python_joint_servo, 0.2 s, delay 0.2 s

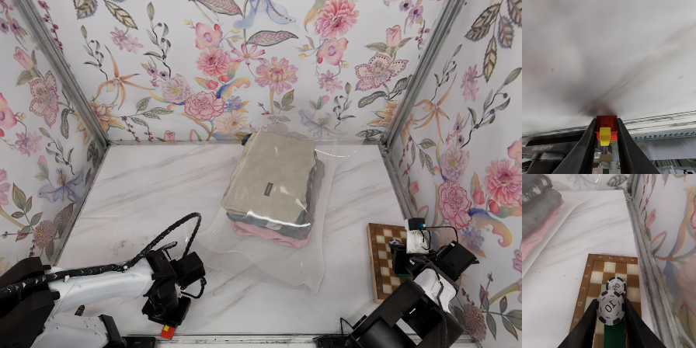R joints -52 71 27 -11 -36 -39, 246 -458 81, 76 -1 -65, -3 -100 -1, 38. L joints -52 80 34 -55 7 -37, 71 175 20, -20 7 -98, -26 -97 -1, 27. Camera -133 -67 876, 64 0 -77, 0 -100 -1
right.servo_j([-0.910, 1.234, 0.467, -0.184, -0.623, -0.680])
right.gripper.move(0.038)
left.servo_j([-0.914, 1.394, 0.597, -0.955, 0.128, -0.645])
left.gripper.move(0.027)

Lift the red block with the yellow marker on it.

right.servo_j([-0.869, 1.260, 0.468, -0.112, -0.567, -0.600])
right.gripper.move(0.028)
left.gripper.move(0.019)
